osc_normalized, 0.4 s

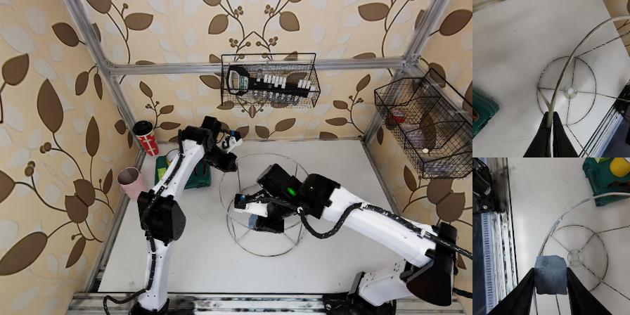R 209 -22 226, 18 47 -86, 97 -23 7, 44. L 442 32 191, 10 -52 -85, -69 -65 32, 4. Camera -107 42 879, 66 -3 -75, -9 -100 -4

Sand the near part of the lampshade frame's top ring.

[0.003, -0.241, 0.021, 0.034, -0.063, 0.299, 1.00, 0.002, 0.004, 0.003, 0.000, 0.000, -0.001, 1.00]
